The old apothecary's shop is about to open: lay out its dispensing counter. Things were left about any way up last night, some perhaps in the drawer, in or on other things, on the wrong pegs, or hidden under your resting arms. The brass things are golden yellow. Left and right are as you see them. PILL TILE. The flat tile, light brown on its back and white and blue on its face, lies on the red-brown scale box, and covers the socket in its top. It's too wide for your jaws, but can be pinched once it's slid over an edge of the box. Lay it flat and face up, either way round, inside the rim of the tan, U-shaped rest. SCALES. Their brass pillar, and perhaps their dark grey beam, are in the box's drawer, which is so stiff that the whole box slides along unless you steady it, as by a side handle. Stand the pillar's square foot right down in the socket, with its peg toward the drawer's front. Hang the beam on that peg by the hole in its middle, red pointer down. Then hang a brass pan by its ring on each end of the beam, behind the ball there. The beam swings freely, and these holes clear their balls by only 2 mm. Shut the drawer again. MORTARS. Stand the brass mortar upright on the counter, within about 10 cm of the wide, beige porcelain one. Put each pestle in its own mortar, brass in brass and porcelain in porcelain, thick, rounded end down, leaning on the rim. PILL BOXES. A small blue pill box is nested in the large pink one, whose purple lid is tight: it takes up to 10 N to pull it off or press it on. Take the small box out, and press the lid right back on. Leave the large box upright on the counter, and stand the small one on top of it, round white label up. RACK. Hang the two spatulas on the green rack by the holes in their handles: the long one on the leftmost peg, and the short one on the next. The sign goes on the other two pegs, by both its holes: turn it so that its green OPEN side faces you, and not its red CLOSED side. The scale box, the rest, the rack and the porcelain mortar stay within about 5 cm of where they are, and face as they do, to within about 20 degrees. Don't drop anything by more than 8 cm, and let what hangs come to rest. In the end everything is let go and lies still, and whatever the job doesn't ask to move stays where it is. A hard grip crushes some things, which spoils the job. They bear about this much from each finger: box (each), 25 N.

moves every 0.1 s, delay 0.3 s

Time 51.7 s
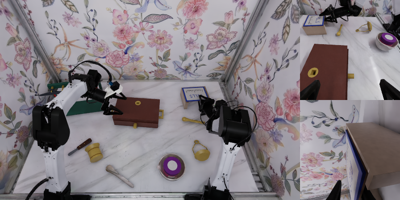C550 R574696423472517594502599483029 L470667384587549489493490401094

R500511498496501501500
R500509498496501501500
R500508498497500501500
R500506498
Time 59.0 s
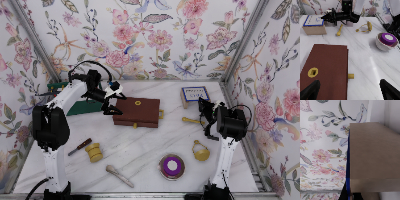C550 R574698422471500596498600499006 L470667384587549489493490401094

R501503500
R501503500
R501503500
R501503500
R502503500
R503503500
R504502500
R505502500
R505503500
R505502500
R505502500
R505502500
R505502500
R504502500
R502502501
R501501501500500503495
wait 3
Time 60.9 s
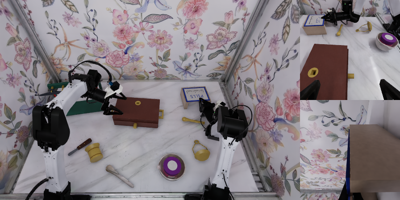C550 R575698422471501596501600499006 L470667384587549489493490401094

hold
hold
hold
hold
hold
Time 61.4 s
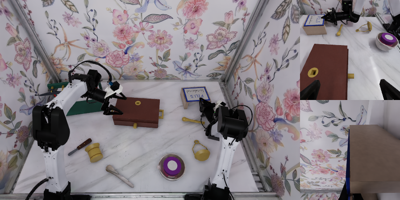C550 R575698422470501595500600499006 L470667384587549489493490401094

hold
hold
R500501501499501500529 L500502499501496501495
R500501501499501500529 L499504498501492501495
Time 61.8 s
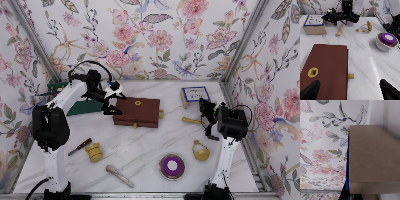C550 R576698422470500596498600500006 L470667384587549489493490401094

R499498496498500498521 L499506496502485502490
R494488492500497496500 L499501499506481502490
R495488489497497496500 L499502504510476502490
R495489486495497495500 L500506509512474502490
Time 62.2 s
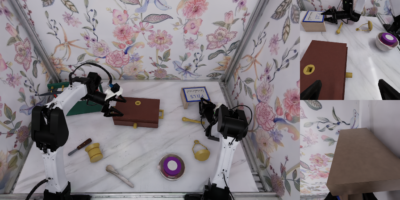C550 R577702422473504596495600494033 L469670383587549489495486401090

R495489484494497495500 L502519512511473502490
R495489483494496494500 L502526516511472502490
R494489487496496494500 L501514520512478501490
R494488486497495494500 L500513521513479500490
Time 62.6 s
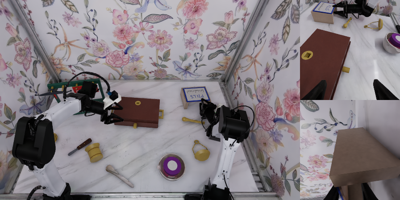C550 R578702420474510596494599488034 L467677377585552509519486403072

R495486485497495495500 L500511521515479500490
R495485483498495495500 L500514515513481500490
R496477478499495495500 L500508515512484500490
R495465475503494494500 L500499519514486499490
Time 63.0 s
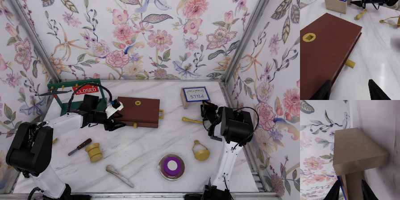C550 R578702417475517595495598481034 L467688377580555524536487408059

R485455473507493487500 L500496518513489499490
R475451473510491481500 L500499513511491499490
R462461474510491475500 L501498512509492500490
R455471476509491471500 L501499510508493500490
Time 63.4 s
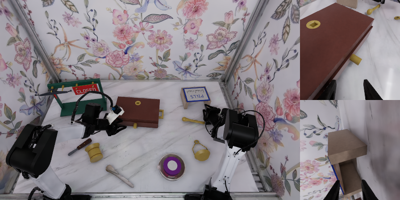C550 R581703410476528593492595470034 L467697377574556537550491414044

R462478485509492476500 L501498509507495500490
R464479487509494476500 L500498508506496500490
R464479486510495476500 L500498508505497500490
R463478484510496477500 L500498507505498500490
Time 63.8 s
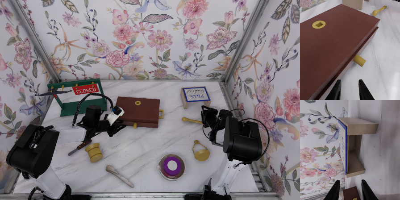C550 R574695401477530593508595471034 L467698378572554544555495417028

R458475485511495477500 L500498506505498500492
R460476486512496477500 L500497506505498500494
R461477485511497477500 L501497505505498500495
R461478484511497477500 L501498504504499500495
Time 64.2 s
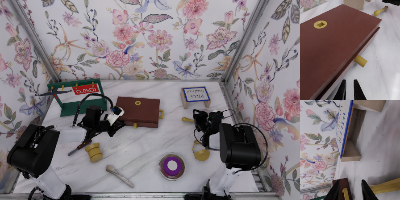C550 R561696395479535591529591472034 L467698379571554545556495417011

R462477484511498478500 L501499502
R462478484511498478500
R475479489510499484500
R476480489510499484500
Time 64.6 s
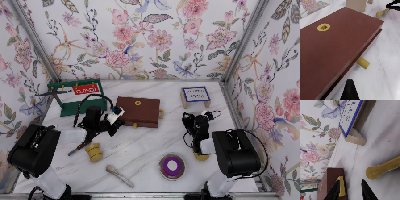C550 R547696389482537591548584475034 L467697380570552549558499418000

R473480488510500484500
R461480484509498482500
R469479487509498487500
R474479490509499487500
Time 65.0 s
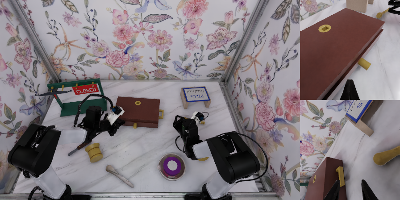C550 R538696385487538592561576477034 L467697380570551549558499418000

R471477491510500486500
R460477488510499485500
R466478492509498489500
R471483493507500487500
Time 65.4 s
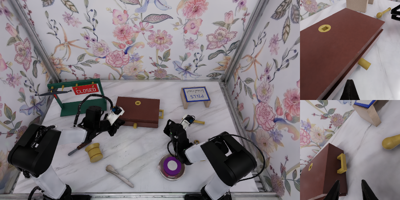C550 R528697380490539592572566479034 L467697380570551549558499418000

R470487491506500486500
R459487488506499484500
R468488490506498488500
R471489491505500487500
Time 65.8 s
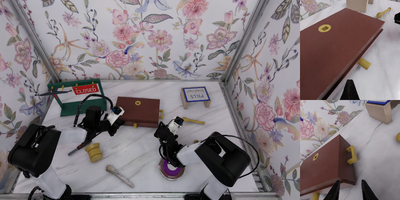C550 R518695376494536593581557483034 L467697380570551549558499418000

R470491491505500486500
R460491489505499484500
R455494487505498482500
R458496489504499481500
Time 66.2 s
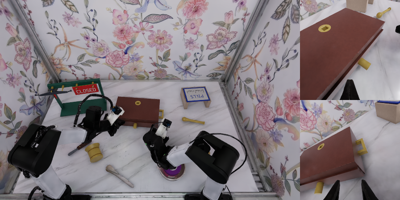C550 R506695372499535594589543485034 L467697380570552549558499418000

R464497491504499482500
R469502499503499482505
R475506505503499483505
R478508509503499485500
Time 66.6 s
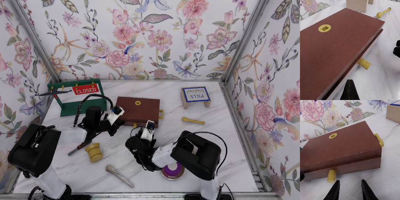C550 R492697369502532595595528488034 L467697380570552549558499418000

R481505507503498488500
R484499507503498491500
R486495507503498494500
R487493507504498497500
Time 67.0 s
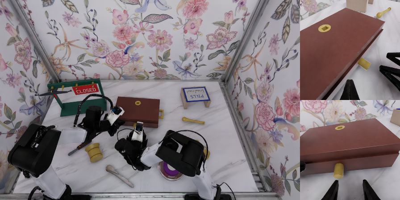C550 R485703371508531595599511488038 L467697380570552549558499418000

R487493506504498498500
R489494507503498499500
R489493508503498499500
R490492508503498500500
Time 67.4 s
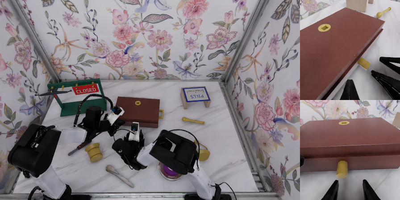C550 R482706373510530595599502489038 L466697380570552549558499418000

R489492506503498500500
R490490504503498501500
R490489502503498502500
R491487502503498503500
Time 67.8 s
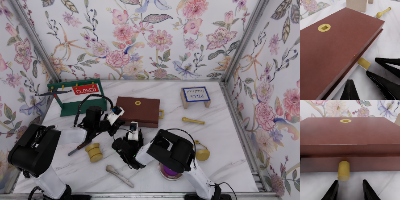C550 R481708375511529595599499489038 L466697380570552549558499418000

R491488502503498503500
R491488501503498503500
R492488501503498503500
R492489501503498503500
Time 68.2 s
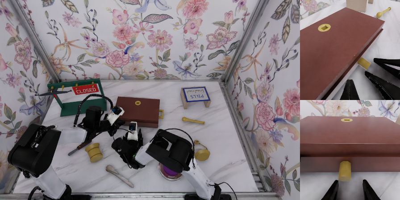C550 R481708376511529595599498490038 L466697380570552549558499418000

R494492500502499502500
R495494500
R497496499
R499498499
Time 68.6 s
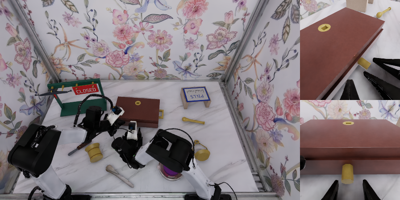C550 R480707376510527596600499490038 L466697380570552549558499418000

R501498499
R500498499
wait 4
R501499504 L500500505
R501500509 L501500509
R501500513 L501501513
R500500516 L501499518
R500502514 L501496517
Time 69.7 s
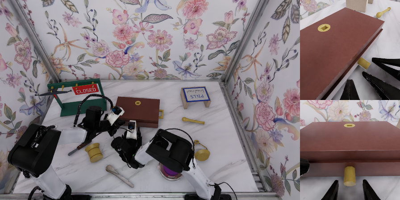C550 R479706377509527596600500490038 L467698380570552549558499418000

R499505509 L501494512
R497507504 L499495509
R496508503498497500500 L499496508
R497508503498497500500 L499496508
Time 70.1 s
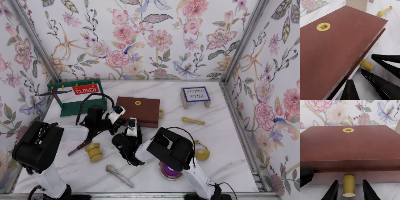C550 R480704380511525596599500489038 L468699382571553548557498418000

R497508503 L499496508
R499507502 L499496507
R500506501499500499495 L498497505
R500503501500500500495 L498499503
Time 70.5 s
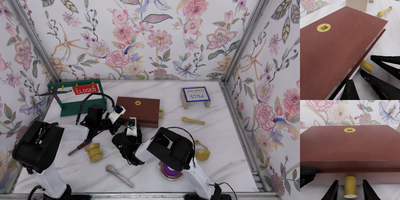C550 R479704380509526596600500490038 L468699383571552548557498418000

R500500500500500500490
R501500500500500500490
R501500500500500500490
R501500500500500500490
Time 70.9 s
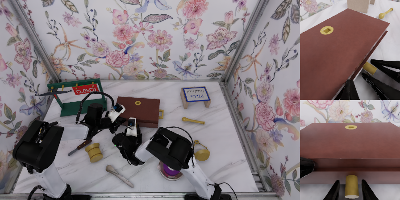C550 R479706380508527596600500491033 L467698384571552548557499418000

R501500500500501500490
R501500499500500500490
R500500499500500500492
R500500499500500500495
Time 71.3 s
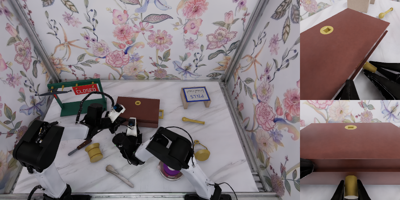C550 R479706381508527596600500491020 L467698384571552548557499418000

R500500499500500500495
R498501497500499500505 L500498502
R496503494500499499500 L499497505501499499500
R497503495 L499497504
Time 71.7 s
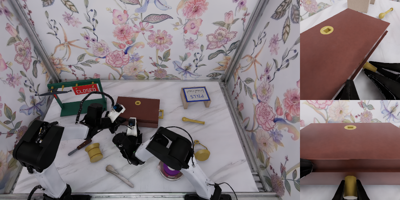C550 R479706381509527596600500491018 L467698384571552548557499418000

R497504494499498499500 L499496506
R495505492499498498500 L498494509503498500500
R495505492499498498500 L498494509503498500500
R495505492 L498493511504497500500
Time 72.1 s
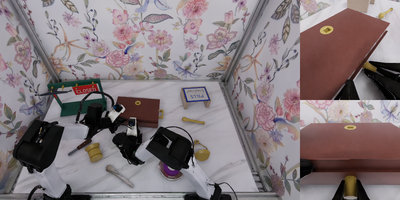C550 R479706381509527596600500491018 L467698384571552548557498418000

R495505492499498498500 L497491513505497500500
R495505492 L497491513505497500500
R495505492 L497491513505497500500
R495505492499498498500 L497491513505496500500
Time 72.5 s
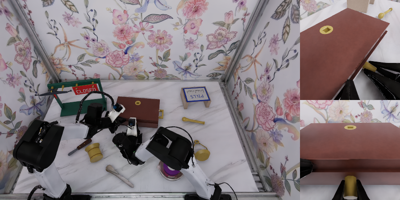C550 R479706381509527596600500491018 L467698384571552547557498418000

R495505492 L497491513505496500500
R496505493 L497491513506496500500
R496505493 L497491513506496500500
R496505493 L497491513505496500500
R496505493 L498491512505497500500
R496505493 L498491512505497500500
R496505493 L498491512505497500500
R496505493 L498491512505497500500
R496505493 L498491512505497500500
R496505493 L498491512505497500500
R496505487 L498491512505497500500
R495505480 L498491512505497500500
R495505474 L498491512505497500500
R494505469 L498491512506497500500
R494505466498497499500 L497491513506496500500
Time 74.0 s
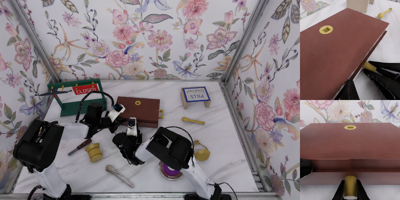C550 R479706381509527596600500491018 L467698384571552547556497417000

R494505465497497499500 L497491513506496500500
R494505465497496499500 L497491513506496500500
R495505465497496499500 L497491514506496500500
R495505465497496499500 L497491514506496500500
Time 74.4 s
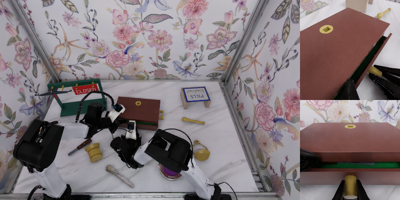C550 R479706377511525596599500489018 L468698384572552546556496417000

R495505465496496499500 L497491514506496500500
R495504466496496499500 L497491514506496500500
R495504466496496499500 L497491514506496500500
R496504466496496499500 L497491514507496500500
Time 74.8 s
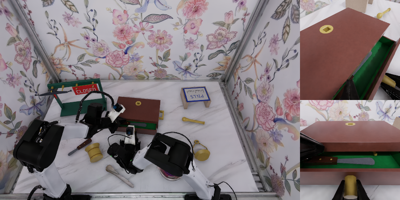C550 R478706370511525596599500489018 L468698384572552546556496417000

R496504466496495499500 L497490514507496500500
R496504466496495499500 L497490514507496500500
R496504467496496499500 L497491514506496500500
R497504473496496499500 L497491514507496501500
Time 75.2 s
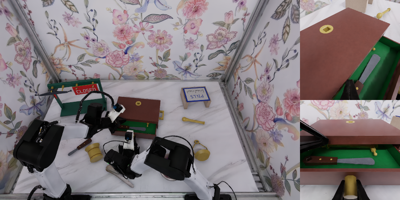C550 R477706363511524596599500489018 L468698384572552546555496417000

R497504474496496499500 L497491514507496501500
R497504476496496499500 L497490514507495501500
R497503476496496500500 L497490514507495500500
R497503479496496500500 L497490514507495500500
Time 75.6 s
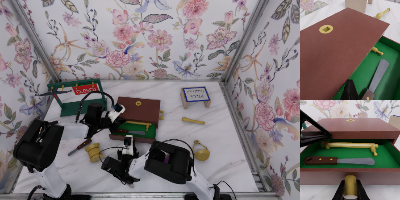C550 R476706357511524596599500489018 L468698383572552545555496417000

R497503480495496500500 L497490514507496501500
R497503480495496500500 L496490515507495501500
R497503479495496500500 L496490515507495501500
R497503479495496500500 L496490515507495501500
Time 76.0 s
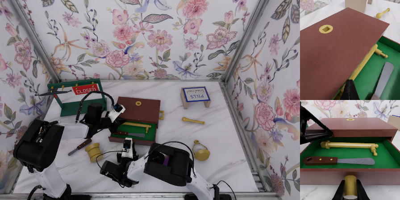C550 R476706354511524597599500489018 L468698383572552545555496417000

R497503480495496500500 L496490514507495501500
R497503483495496500500 L496490515507495501500
R498503485496496500500 L496491515507495501500
R498503487496496500500 L496490515507495501500
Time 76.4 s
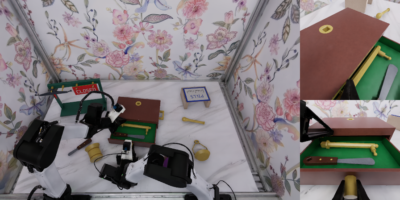C550 R476706351511524597599500489018 L468698383572552545555496417000

R498503487496496500500 L496490515507495501500
R498503487496496500500 L496490515507495501500
R498503487496496500500 L496490515507495501500
R498503487496496500500 L496490515507495501500
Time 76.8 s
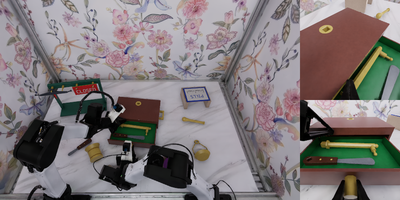C550 R476706350511524597599500489018 L468698383572552545555496417000

R498503487496496500500 L496490515507495501500
R498503487496496500500 L496490515507495501500
R498503487496496500500 L496490515507495501500
R498503487496496500500 L496490514507495501500
R498503487496496500500 L496490515507495501500
R498503487496496500500 L496490515507495501500
R499501496498498500500 L497493504505497500500
R501499505500500500500 L497496493503498500500
R500500505 L493493482501499500500
R500499504 L489490471500500500500
R500499504499500500523 L491486470500504507506
R500499504499500500523 L496488471499507514506
R502499504500501500514 L502500475497510521507
R506498507 L506508477496511525506
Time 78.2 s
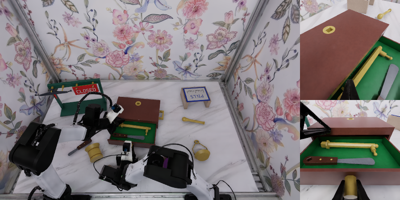C550 R476706350510524597599500489018 L466697382571551548557498418000

R506498507 L509514476496512527506
R506498506 L507517475495512528505
R504493494 L505519475495512529505
R501487480 L504520476495511530500
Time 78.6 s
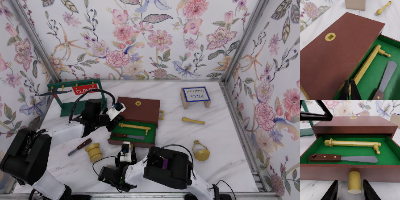C550 R474706349508525597600501492039 L466689381564559549552513415005

R507475474500498500500 L502524476494510529500
R515465473500495501500 L500525475493509528500
R523462480501495500500 L496523476493508524500
R527459490501494502500 L496520477493507522506
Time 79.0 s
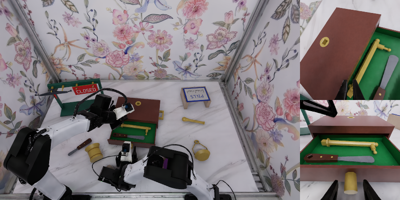C550 R475706348510526596600499490039 L471688381552571546538529412010

R527461495500492501500 L497519478494507521506
R530464498499490500500 L499517479494508522500
R515471499499492502500 L497517478494507517500
R514472501499491502500 L496516478493506517500
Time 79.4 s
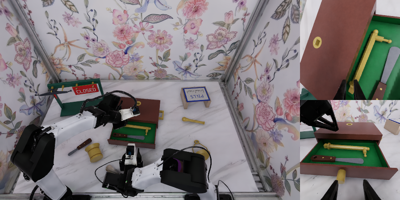C550 R482696342504526597600499497039 L473689380539580545527537411014

R518474501499490501500 L496516478493506518500
R529472500498488500500 L500514479494507520500
R517473501499491502500 L498514479494506516500
R516476500499489502500 L495515478494506517506
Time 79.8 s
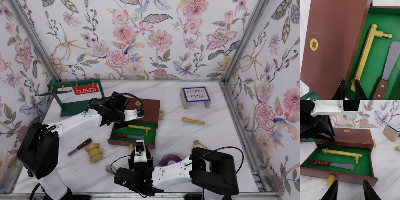C550 R489687341497527596600499504039 L474690380531584545518541411016

R521482499498487500500 L494516478494506519506
R533483499497485499500 L497514480494507521500
R521482499498488501500 L497514478494506517500
R519488498498487499500 L494516479493505516500
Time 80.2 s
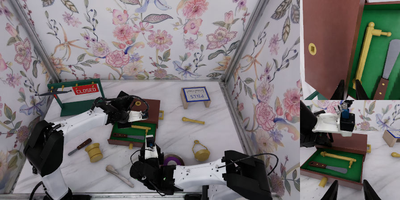C550 R500680341488528595599499513039 L476690379521587545508544411020

R521498497497485496500 L491519481493505516500
R529501497497485495500 L493519483493505516500
R522495496498486498500 L495518482494505515500
R512499494498486497500 L494522483493504512500
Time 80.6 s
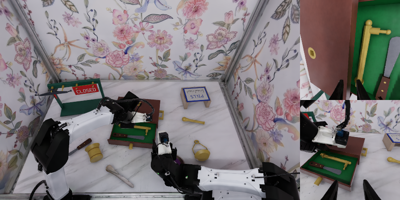C550 R508673342479528594598502521039 L479691379513588546499546411021

R506504494497487496500 L493525485493503510500
R504507494497488496500 L492526486493502508500
R501504495497490498500 L493524488493502506500
R499502495498491499500 L494521488494502505500
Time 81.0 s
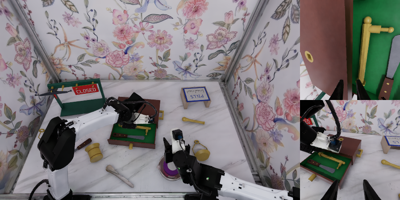C550 R520670343471528592596503529039 L479693380506589546492546412021

R499501496499492500500 L494521488494502504500
R499498496500493501500 L494521487494502504500
R499497497500494502500 L493523487493501505500
R498497497500494502500 L491525486493501505500
